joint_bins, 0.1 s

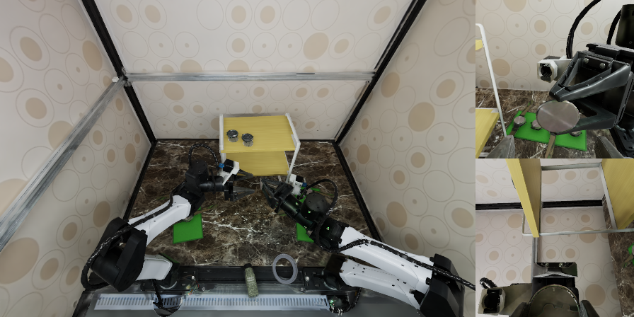R joints 51 54 30 24 5 90, 244 -45 295, 71 70 -2, -2 0 -100, 39. L joints -28 77 43 33 61 0, 250 6 295, 2 -100 -1, -100 -2 3, 61. Camera -119 53 876, 64 0 -77, 0 -100 1

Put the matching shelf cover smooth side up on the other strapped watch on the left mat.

128 128 128 128 128 128 95 125 129 129 128 125 128 169
